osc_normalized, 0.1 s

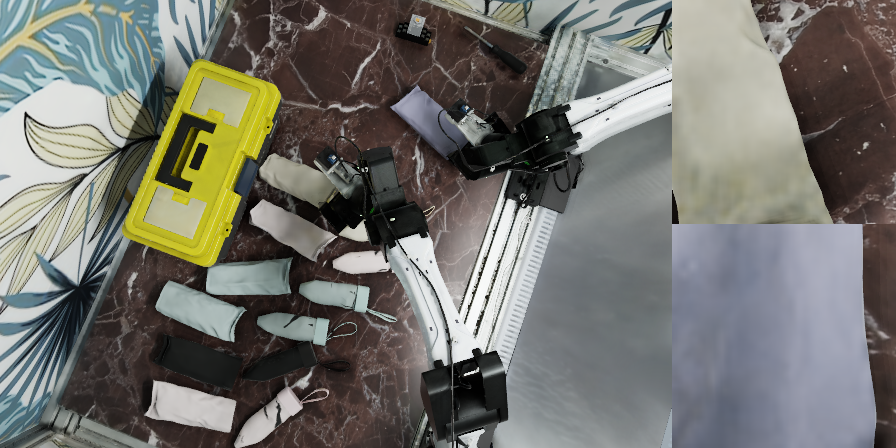R 154 -279 20, 41 -23 -88, -39 -92 6, 83. L 364 -85 74, 55 -18 -82, -37 -93 -4, 93. Camera 312 72 909, 4 -11 -99, -94 -35 0

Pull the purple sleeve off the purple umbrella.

[0.000, 0.000, 0.000, 0.000, 0.000, 0.000, -0.78, -0.010, -0.003, 0.004, -0.002, -0.003, -0.066, -0.99]
